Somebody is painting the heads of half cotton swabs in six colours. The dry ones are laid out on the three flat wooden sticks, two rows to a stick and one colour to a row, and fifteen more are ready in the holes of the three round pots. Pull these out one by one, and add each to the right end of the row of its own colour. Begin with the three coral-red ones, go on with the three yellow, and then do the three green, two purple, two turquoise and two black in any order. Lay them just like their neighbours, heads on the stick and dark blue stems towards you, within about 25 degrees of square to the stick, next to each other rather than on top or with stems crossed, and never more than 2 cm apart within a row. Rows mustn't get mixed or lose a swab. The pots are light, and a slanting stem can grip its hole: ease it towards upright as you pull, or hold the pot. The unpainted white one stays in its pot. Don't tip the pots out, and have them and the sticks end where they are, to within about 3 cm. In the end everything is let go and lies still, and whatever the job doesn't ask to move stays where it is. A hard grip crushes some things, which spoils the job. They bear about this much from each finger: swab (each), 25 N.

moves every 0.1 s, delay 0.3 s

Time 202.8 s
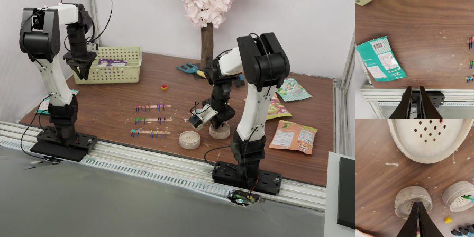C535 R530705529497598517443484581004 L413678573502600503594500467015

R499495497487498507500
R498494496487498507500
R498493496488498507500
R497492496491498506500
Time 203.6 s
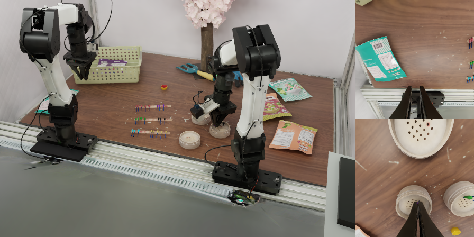C535 R530704530490599499446495584004 L413678573502600503594500467015

R496483493499498503500
R496484495500499503500
R497487497500499503500
R497489498500499503500
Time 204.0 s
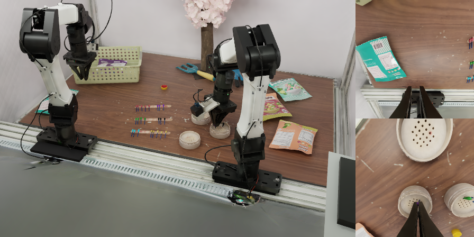C535 R530702529489599496446498584004 L413678573502600503594500467015

R497491499501499503500
R497491499501499503500
R497491499501499503500
R497492499
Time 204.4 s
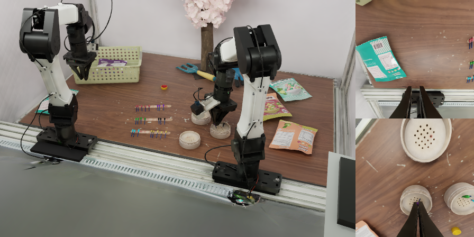C535 R530701528489599495446498584004 L413678573502600503594500467015

R498495500
R499498500
hold
hold
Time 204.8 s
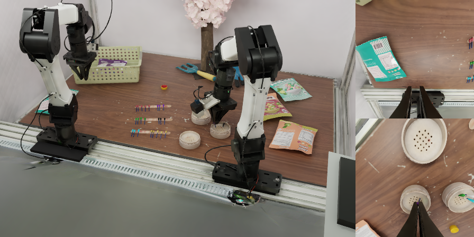C535 R529699528487599496445496584004 L413678573502600503594500467015

hold
hold
R500492503
R499485506502500500500
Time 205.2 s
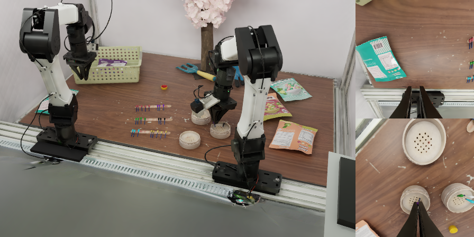C535 R529698527486599496445496583004 L413678573502600503594500467015

R494474508501504500500
R490469507500508499500
R480479513497524497500
R471492517494539495500
R465507526491555493500
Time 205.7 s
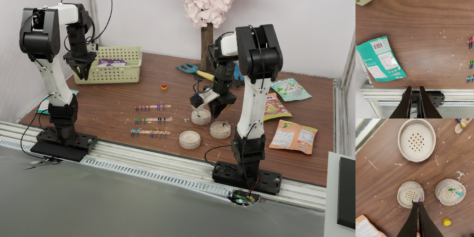C535 R528693531486599499445493584004 L413678573502600503594500467015

R463515534490567492500
R463515541491574492500
R463512543492578493500
R463511543492579494500
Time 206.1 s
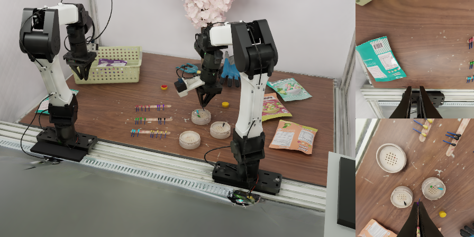C535 R517688538488599500474497596004 L413678573502600503594500467015

R463513540491580495500
R463514537489579497500
R464515534488579498500
R467518528487574499500
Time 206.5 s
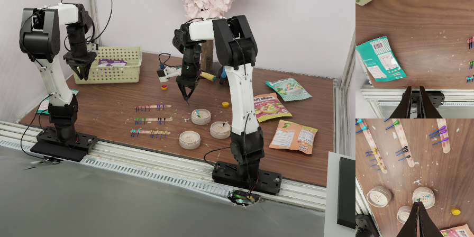C535 R504689553491600499542505591004 L413678573502600503594500467015

R469521522487569499500
R477529511486556498500
R484536504486545496500
R493534497488530495500
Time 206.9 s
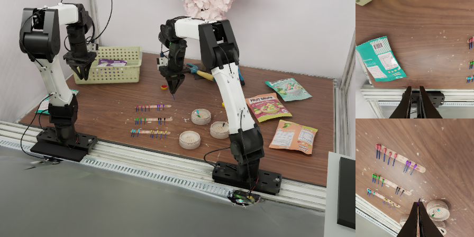C535 R491692568488599497594512533004 L413678573502600503594500467015

R498529495491519495500
R499520495494511496500
R498514498497506497500
R498513499498504497500
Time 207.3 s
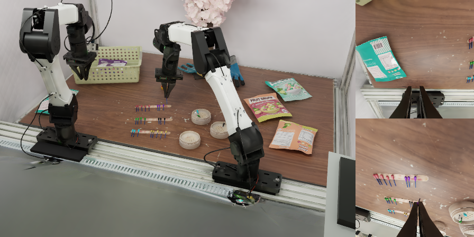C535 R488698569488599491599512500004 L413678573502600503594500467015

R498514500499502498500
R498515500499502498500
R498515500499501498500
R498514500
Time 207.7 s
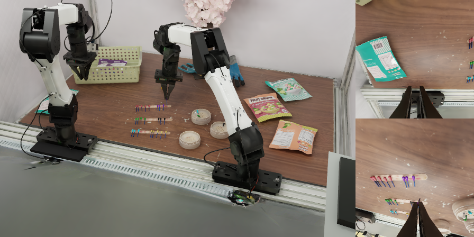C535 R488699568488599489599511494004 L413678573502600503594500467015

R499511500
R501506500
R502502501
R502500501
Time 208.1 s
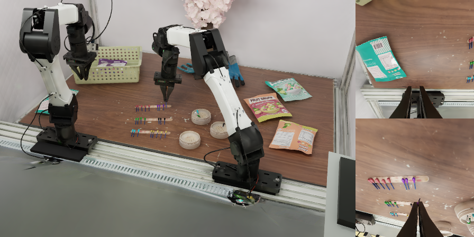C535 R487702568489599487599510493004 L413678573502600503594500467015

R502498501
R502498501
R501498501
R501498500
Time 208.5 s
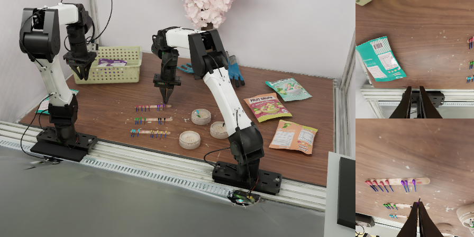C535 R487703568490599488599510493004 L413678573502600503594500467015

R501498500
R501498500
R501498500
R501498500
R501498500
R501498500
R500497501
R500497501
R500497501
R500497501
R500501506502501499500
R501504511505502498500
R501509515506502497500
R500513518506502497500
R500515518506502497500
R500518518506502497500
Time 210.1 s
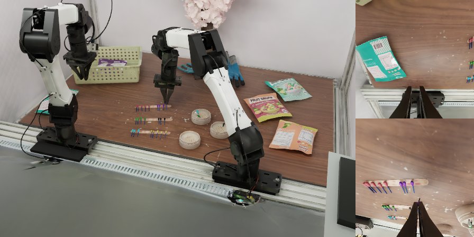C535 R487703569491599489599508493004 L413678573502600503594500467015

R499521516505501497500
R499522514503501497500
R500522509501501497500
R500520506
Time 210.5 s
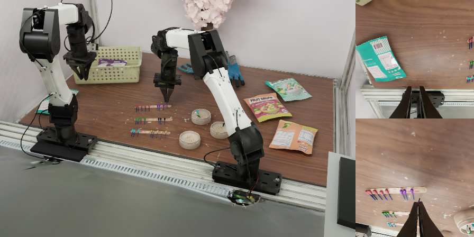C535 R488704573493600496600506493004 L413678573502600503594500467015

R500515503
R500511502499501499500
R500511502
R500512502
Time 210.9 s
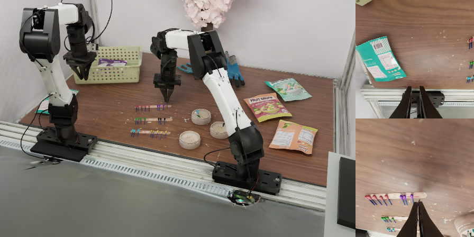C535 R488705575494600498600506492004 L413678573502600503594500467015

R499512502
R499512502
R500512502
R500512502
R500511501
R500511500
R500510500
R500508498
R500505497
R500500497
R500496498
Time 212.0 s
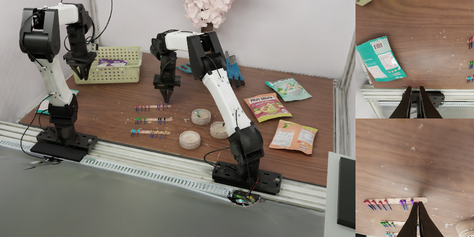C535 R488708576495600499600505492004 L413678573502600503594500467015

R500495498
R500495499
R499495500
R499495501
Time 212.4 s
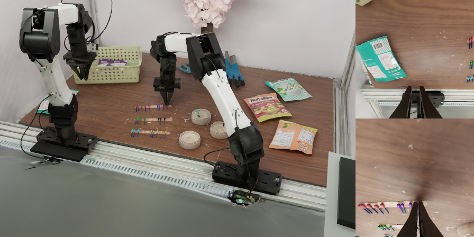C535 R488709575496600497600504492004 L413678573502600503594500467015

R499496501
R499496501
R499496502
R499496502
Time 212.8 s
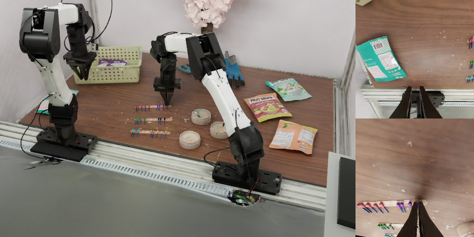C535 R488709575496600496600504492004 L413678573502600503594500467015

R499496502
R499496502
R499496501
R499496502
R500499498499500501500
R501501494497500500500
R500501492496500500500
R501501491496500500500
R501501494
R501501497
R501501497
R501501498
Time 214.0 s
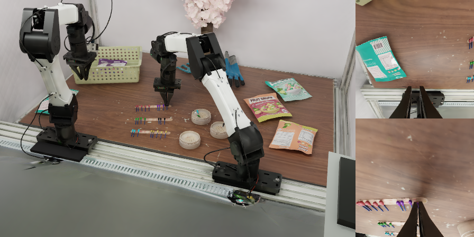C535 R488709574495600494600504491004 L413678573502600503594500467015

R501501498
hold
hold
hold
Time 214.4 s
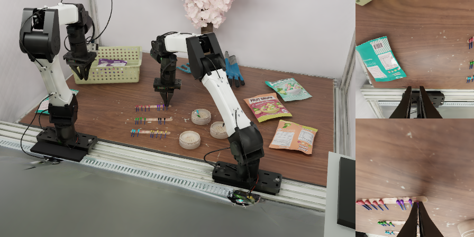C535 R488709573495600494600504491004 L413678573502600503594500467015

hold
hold
hold
R500501500501500500514
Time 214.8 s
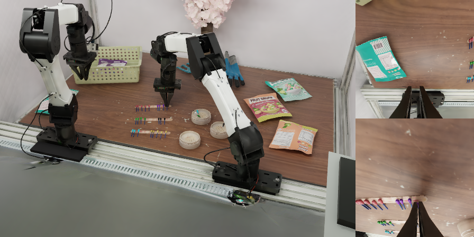C535 R488709573495600493600504491004 L413678573502600503594500467015

R500501500501500500506
hold
hold
hold
hold
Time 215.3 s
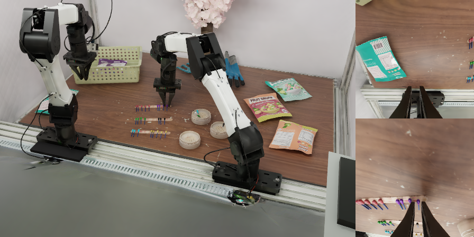C535 R488709573495600493600504491013 L413678573502600503594500467015

R500498501
R499490503502500501500
R498482504504500502500
R498465504507500504500
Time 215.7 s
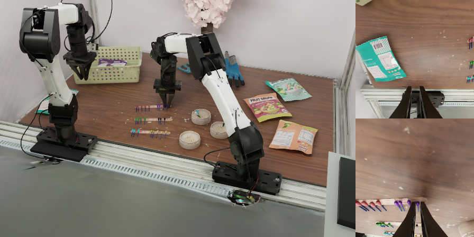C535 R488710572495600493600504491011 L413678573502600503594500467015

R498449505510500505500
R511442495511503505500
R524444484511505504500
R545468466508510501500
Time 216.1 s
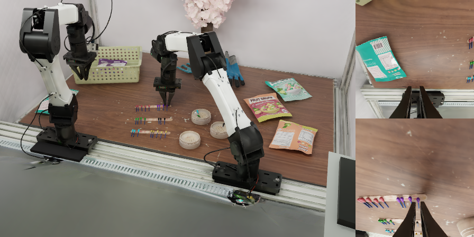C535 R488706573494600495599506491011 L413678573502600503594500467015

R559489463507514499500
R565502464507517497500
R563505470509518497500
R559502474510518497500
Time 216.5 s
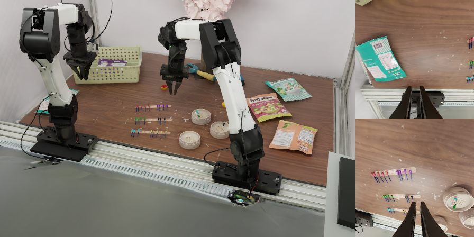C535 R497691563491600503599510488011 L413678573502600503594500467015

R558499474511518497500
R557499474509517497500
R555502473507516496500
R544509480505513496500
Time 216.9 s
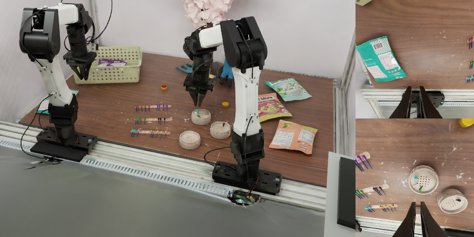C535 R518693546496600507595506470011 L413678573502600503594500467015

R533516485503509496500
R518518497503505497500
R508516506503502498500
R502508511504501499500
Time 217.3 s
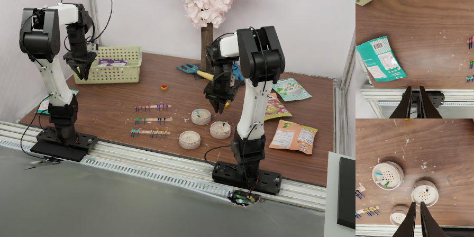C535 R535694535500599513589506456011 L413678573502600503594500467015

R501503511504500499500
R502503507
R503504504
R503504503
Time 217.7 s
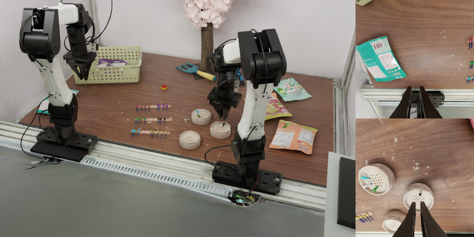C535 R537698534501599515588506453011 L413678573502600503594500467015

R503504502
R503503502
R502503501
R502502500
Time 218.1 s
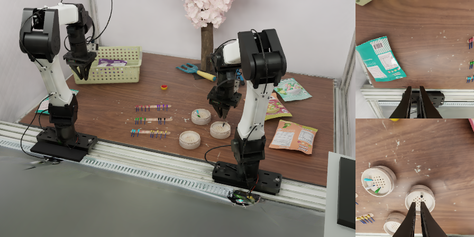C535 R537698535501599517588507453011 L413678573502600503594500467015

hold
hold
hold
hold
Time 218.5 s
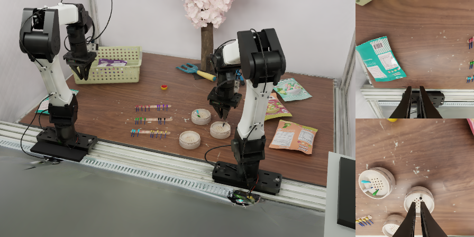C535 R538699535502599516588506453011 L413678573502600503594500467015

R498502499498508502500
R497505497497517505500
R497509496495516504500
R497511495494512503500
R497512494494507501500
R497512495494504501500
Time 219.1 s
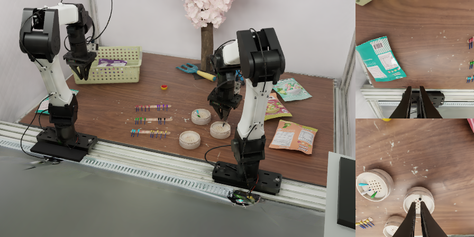C535 R538700535503599515585505447011 L413678573502600503594500467015

R498508496496503501500
R499506497497502500500
R498502499
R498501499
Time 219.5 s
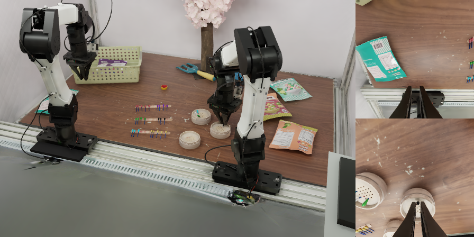C535 R538704533504600508581502442011 L413678573502600503594500467015

R498500499
R498500499
R498500499
hold
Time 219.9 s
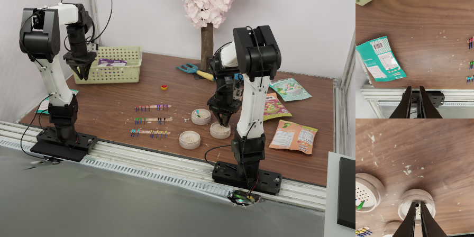C535 R538705533504600507581500442011 L413678573502600503594500467015

R498499500500501501495
R499499501500501501495
R499499501
R498499501
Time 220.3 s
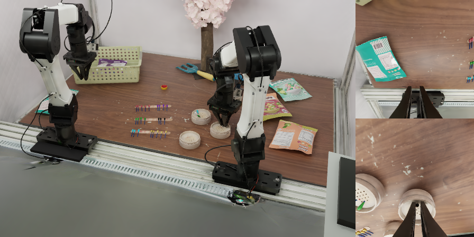C535 R538705533504600507580501440009 L413678573501600503594500467015

R498498504502500500500
R498497506505500499500
R499496508508500497500
R499495509511499495500
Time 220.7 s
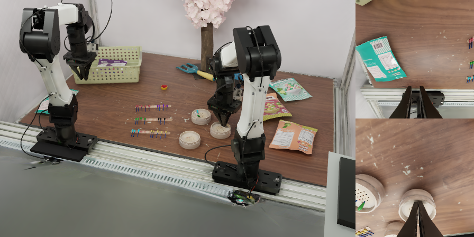C535 R538705533504600507580501440004 L413678573501600503594500467015

R500494506513499493500
R501493504514500493500
R501493503513500493500
R502493503513501493500
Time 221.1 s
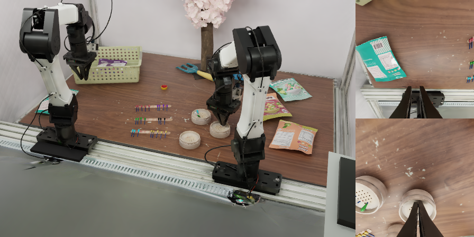C535 R538705534507599513580502440004 L413678573501600503594500467015

R503491504510501494500
R504490505508501495500
R505487507506501497500
R505486507505500498500
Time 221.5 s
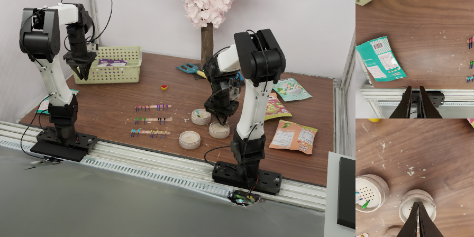C535 R537704534513597521581502441004 L413678573501600503594500467015

R504483508504500498500
R505481509504499498500
R504483508504499499500
R504487505503499499500
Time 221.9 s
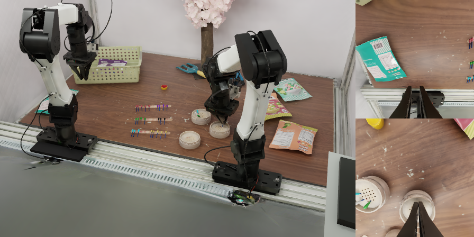C535 R538703534515596523580502440004 L413678573501600503594500467015

R504490504503499498500
R503491504503499498500
R502491505503499499500
R502491505503499499500
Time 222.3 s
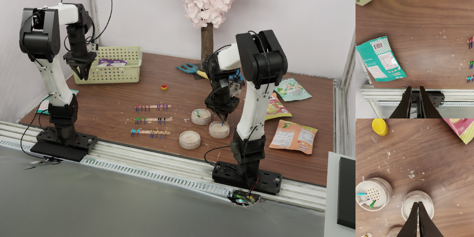C535 R538701535515596524580503440004 L413678573501600503594500467015

R502491505503499499500
R502494504
R502497502
hold
hold
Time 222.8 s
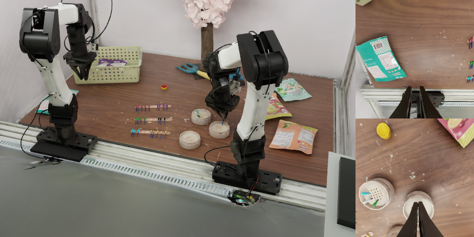C535 R539699536515595526580503440004 L413678573501600503594500467015

hold
hold
R498492502
R497484505502500501500
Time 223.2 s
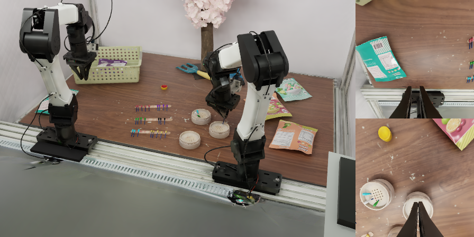C535 R539699536516595527580503441004 L413678573501600503594500467015

R490472506501497501500
R484466505499495502500
R462479505492486504500
R441498504486479506500
R423517503479472507500
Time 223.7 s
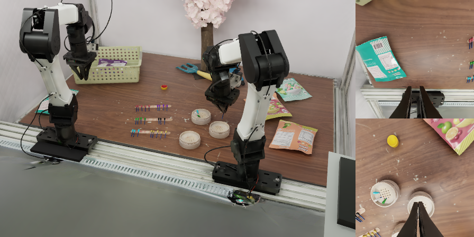C535 R538690540515594530581506441004 L413678573501600503594500467015

R417525502477470508500
R416521503477470509500
R416517504478470509500
R428519498478473506500
